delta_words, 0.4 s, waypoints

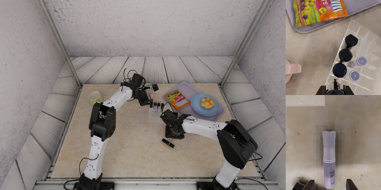R 176 843 417, 4 96 26, 99 -1 -14, 38. L 48 763 609, 63 75 17, 29 -2 -96, 20. Camera 887, 0 75 66, 100 0 0

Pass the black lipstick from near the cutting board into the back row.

R tipaway 0 open 1 L right 6 up 3 near 2 tipaway 1 close 20
